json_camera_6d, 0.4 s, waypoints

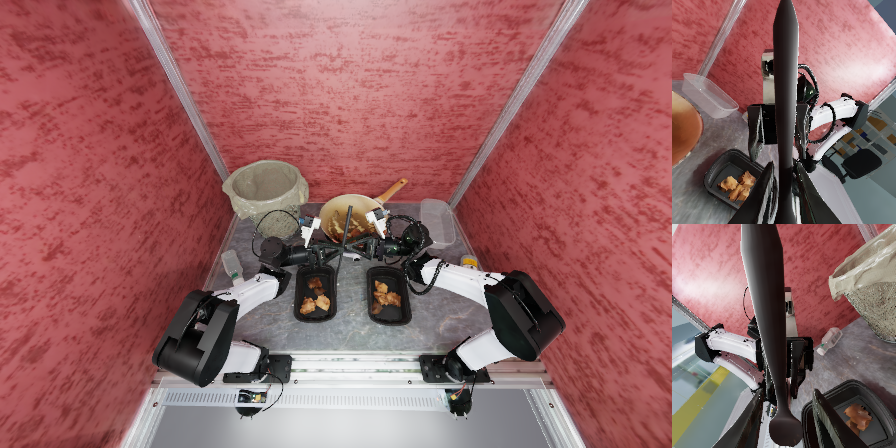R 44 62 611, -100 -5 -6, -5 -18 98, 41. L 10 73 605, 99 -15 -1, 3 21 -98, 18. Camera 798, 1 -63 -77
{"right": {"position": [0.044, 0.062, 0.611], "rotation": [0.059, -0.983, -0.172, -0.046, -0.175, 0.983], "gripper": 0.041}, "left": {"position": [0.010, 0.073, 0.605], "rotation": [-0.151, -0.966, -0.210, 0.026, 0.208, -0.978], "gripper": 0.018}}

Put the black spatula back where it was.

{"right": {"position": [0.029, 0.057, 0.601], "rotation": [0.064, -0.977, -0.201, -0.032, -0.204, 0.979], "gripper": 0.036}, "left": {"position": [0.011, 0.072, 0.605], "rotation": [-0.156, -0.963, -0.218, 0.033, 0.216, -0.976], "gripper": 0.000}}
